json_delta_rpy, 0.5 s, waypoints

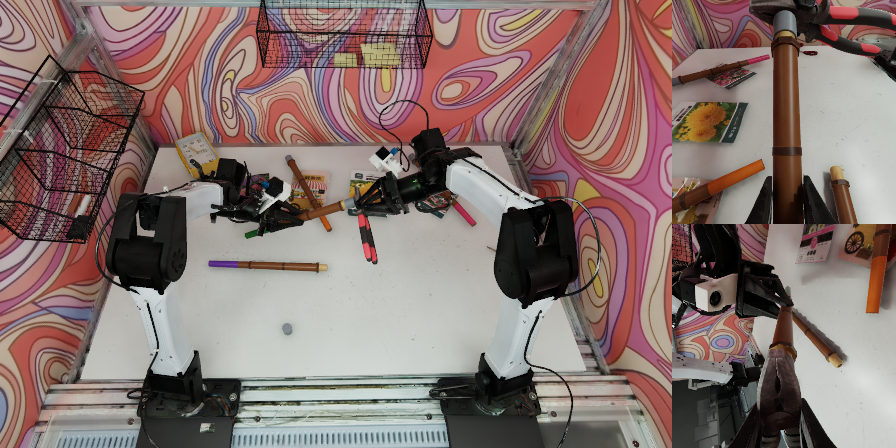R 359 -52 193, -7 90 -44, 26 -41 -88, 25. L 375 96 124, -1 -96 -29, -100 1 -1, 19. Camera -144 14 854, 57 -1 -82, -1 -100 1

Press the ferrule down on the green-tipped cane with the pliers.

{"right": {"position": {"x": -1.2, "y": 4.5, "z": -3.6}, "rotation": {"roll": 0.0, "pitch": -0.4, "yaw": -0.5}, "grip": 0.00}, "left": {"position": {"x": 0.9, "y": 2.3, "z": -0.2}, "rotation": {"roll": 0.0, "pitch": 0.3, "yaw": 0.3}, "grip": 0.00}}
